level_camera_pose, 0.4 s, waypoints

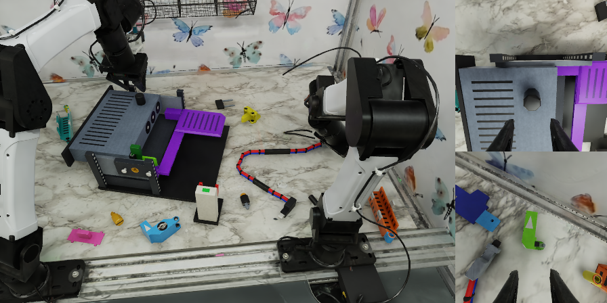R 310 621 606, 58 77 27, 53 -10 -84, 36. L -246 495 709, 5 97 26, 99 0 -17, 41. Camera 685, -1 72 69, 100 1 0
R577655402558577527553490416036 L438624427505597526599500483041

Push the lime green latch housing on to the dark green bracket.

R584650407565570530543499410037 L438624427505597526599500483040
